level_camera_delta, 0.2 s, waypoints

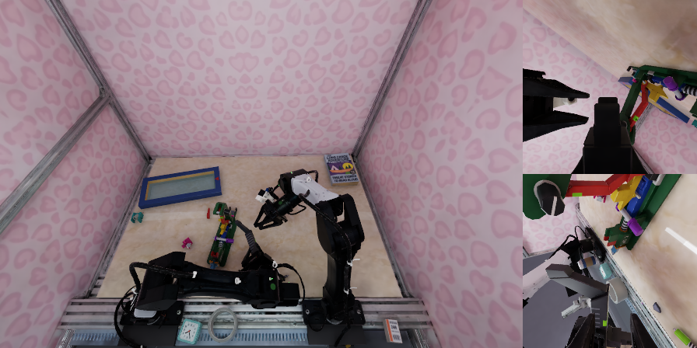R -20 732 368, -77 48 -42, 48 87 12, 32. L -38 732 282, -15 40 90, -75 55 -37, 22. Camera 884, -1 77 64, 100 2 0

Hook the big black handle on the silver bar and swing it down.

R504500502497500499501 L481480474501491482478
